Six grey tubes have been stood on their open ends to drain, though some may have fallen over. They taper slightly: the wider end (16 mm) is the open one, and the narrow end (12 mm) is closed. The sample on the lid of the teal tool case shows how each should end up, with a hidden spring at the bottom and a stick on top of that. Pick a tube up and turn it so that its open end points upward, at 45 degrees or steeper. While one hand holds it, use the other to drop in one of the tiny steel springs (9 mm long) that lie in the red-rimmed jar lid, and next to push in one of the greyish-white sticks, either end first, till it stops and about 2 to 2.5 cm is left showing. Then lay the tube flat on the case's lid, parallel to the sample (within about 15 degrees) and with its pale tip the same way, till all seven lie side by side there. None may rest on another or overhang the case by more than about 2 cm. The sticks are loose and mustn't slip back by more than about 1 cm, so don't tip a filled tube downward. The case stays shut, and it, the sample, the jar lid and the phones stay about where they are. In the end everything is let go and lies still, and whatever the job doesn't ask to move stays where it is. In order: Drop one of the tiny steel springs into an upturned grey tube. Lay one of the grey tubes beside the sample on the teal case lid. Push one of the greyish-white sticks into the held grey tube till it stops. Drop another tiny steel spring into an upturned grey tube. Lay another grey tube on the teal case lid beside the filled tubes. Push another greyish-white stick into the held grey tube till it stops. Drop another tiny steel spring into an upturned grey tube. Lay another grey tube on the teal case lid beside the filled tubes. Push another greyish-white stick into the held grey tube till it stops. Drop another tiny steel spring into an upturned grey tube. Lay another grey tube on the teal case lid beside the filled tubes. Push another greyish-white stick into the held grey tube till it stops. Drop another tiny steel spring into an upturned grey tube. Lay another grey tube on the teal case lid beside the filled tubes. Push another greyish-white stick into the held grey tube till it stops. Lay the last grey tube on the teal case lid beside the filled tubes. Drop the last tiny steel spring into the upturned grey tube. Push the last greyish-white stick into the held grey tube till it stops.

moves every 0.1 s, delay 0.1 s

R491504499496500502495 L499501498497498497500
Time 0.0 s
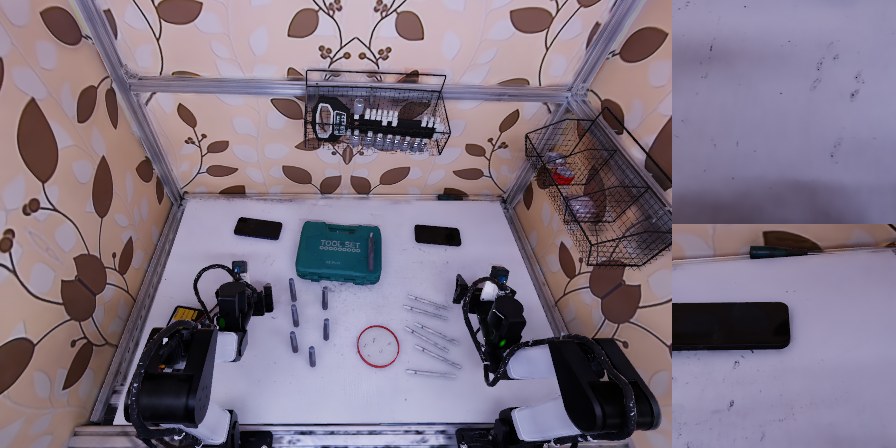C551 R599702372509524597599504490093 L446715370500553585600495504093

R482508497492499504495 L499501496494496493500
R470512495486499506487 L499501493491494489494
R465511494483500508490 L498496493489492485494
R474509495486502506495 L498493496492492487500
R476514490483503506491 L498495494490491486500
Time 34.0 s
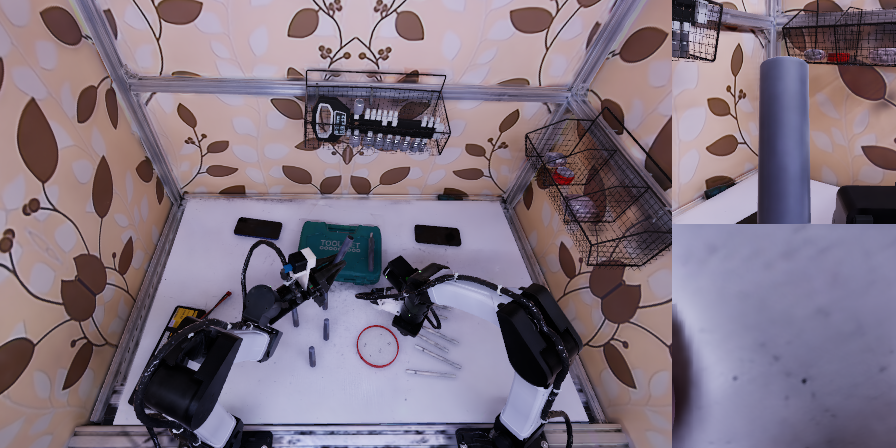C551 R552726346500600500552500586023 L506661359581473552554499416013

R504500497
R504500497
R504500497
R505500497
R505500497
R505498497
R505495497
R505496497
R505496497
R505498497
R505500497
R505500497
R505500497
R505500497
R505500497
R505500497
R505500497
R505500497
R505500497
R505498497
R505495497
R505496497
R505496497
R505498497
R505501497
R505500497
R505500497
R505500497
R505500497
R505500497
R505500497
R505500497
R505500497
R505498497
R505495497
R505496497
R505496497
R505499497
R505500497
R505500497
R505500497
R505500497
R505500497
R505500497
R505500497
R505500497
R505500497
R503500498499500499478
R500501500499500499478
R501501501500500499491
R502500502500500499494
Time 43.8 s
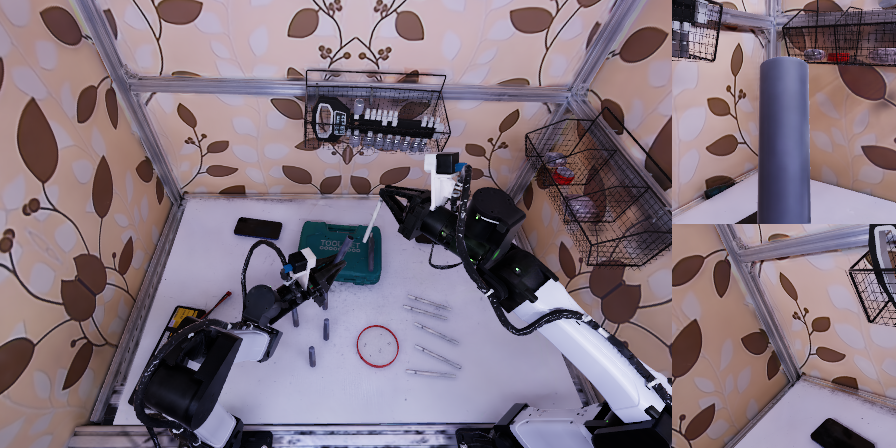C551 R523613366427501568563540567008 L506661359581473552554499416013

R495477506507500508494
R500481500508500508494
R502480496509500508494
R502488496508500507494
R502492495506500506494
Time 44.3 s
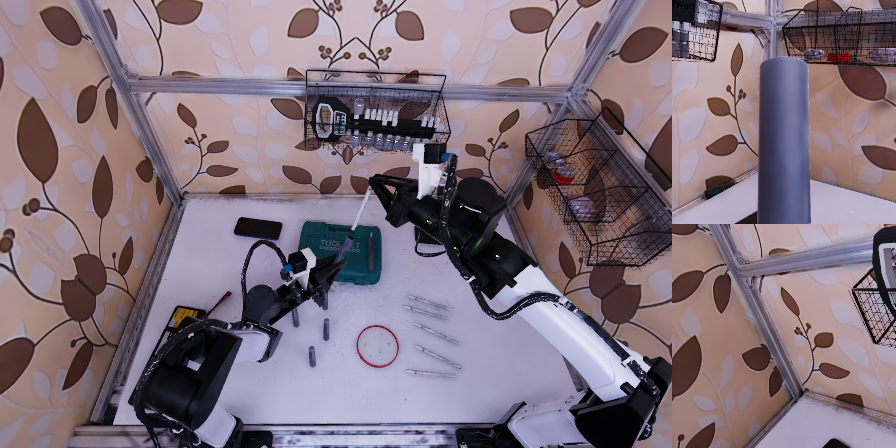C551 R519613371427499568562541567008 L506661359581473552554499416013

R503492494506500506494
R504487493507500506494
R505484492507500506494
R505483491507500506494
R506484491507500506494
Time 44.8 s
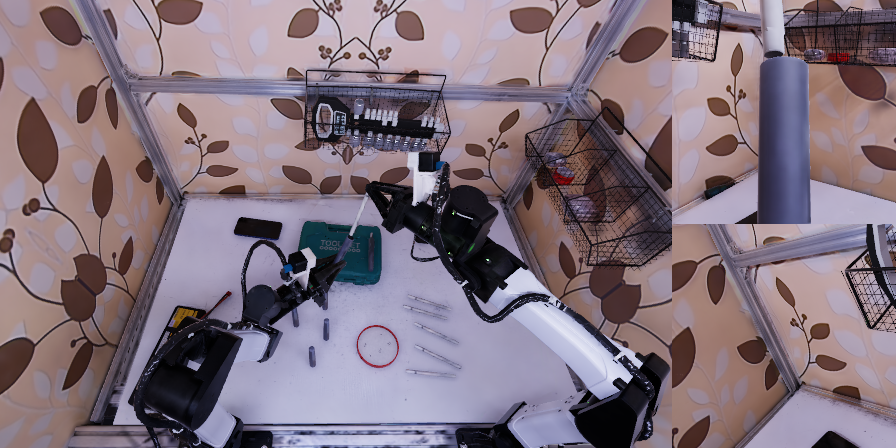C551 R518618372427500568562541567008 L506661359581473552554499416013

R506485490507500506494
R506481490507500506494
R506480489507500506494
R506480489506500506494 L499498499
R506479489506500505494 L500498499
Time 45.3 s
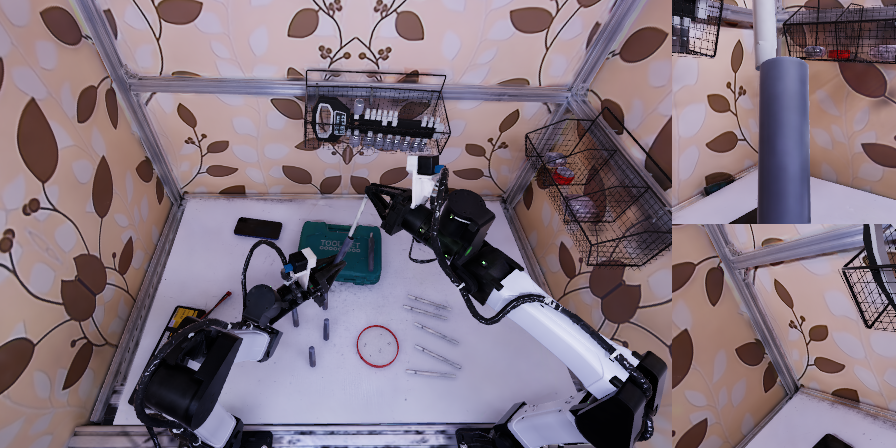C551 R518620372427498569562541567008 L506661359581474553554498416013

R506480488506499505494 L500498499
R506479488506499505494 L500498499
R506480489505499505494
R504481491505499504494
R501488495503499503494
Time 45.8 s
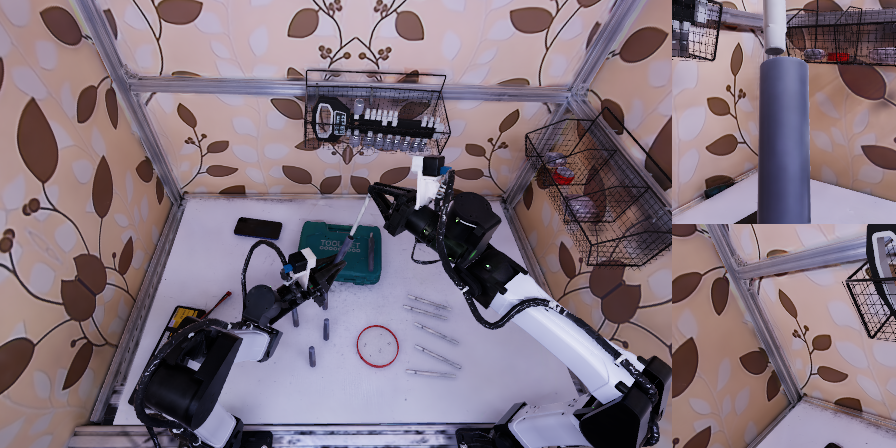C551 R520617370428494569561540568008 L506661359581473552554499416013

R499496498
R498502501
R499503501
R499503502
R499503502
R499503502
R499503502
R499503502
R499503502
R499503502
R500503501
R500503501
R500502501
R500502501
R500502501
hold
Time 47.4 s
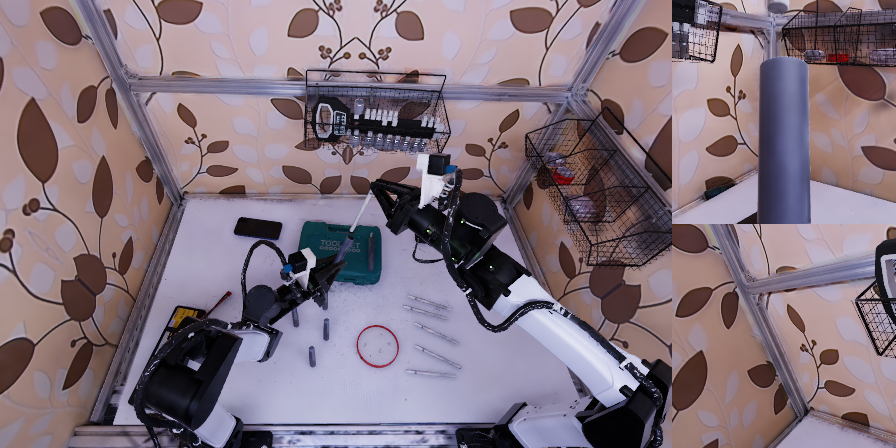C551 R520614370428491568560540569008 L506661359581473552554499416013

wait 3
R500502500 L500500501
R500505499
R500507499 L500500502
R500507500
R501502499
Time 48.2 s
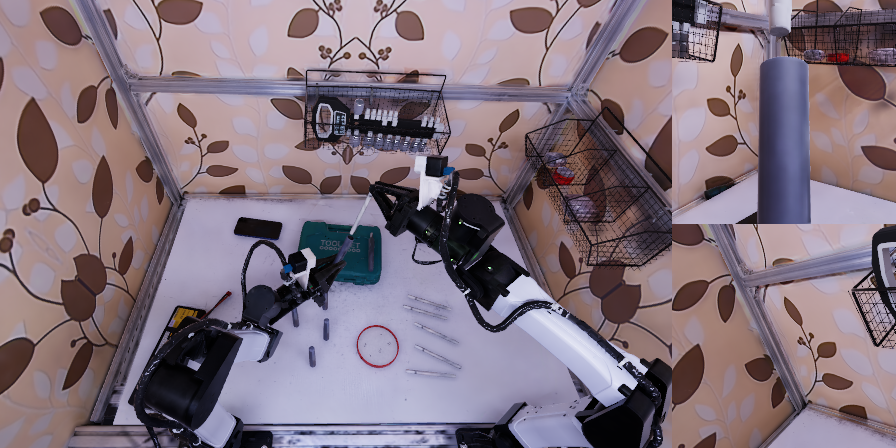C551 R520617370427493568561541568008 L506661359581473552554499416013

R501497499
R501497498
R501496498
R502497499
R502496498
R501496498
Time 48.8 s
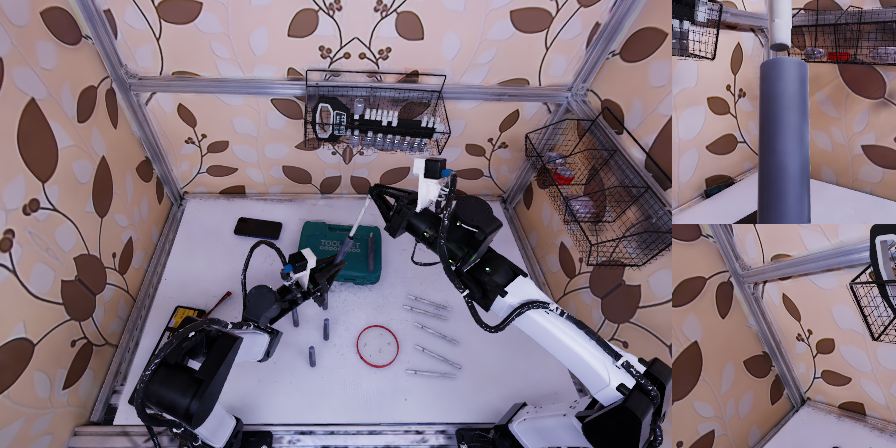C551 R520618370427493568561541568008 L506661359581473552554499416013

R501495498
R502496498
R502497498 L501498501
R501498498
R501498498
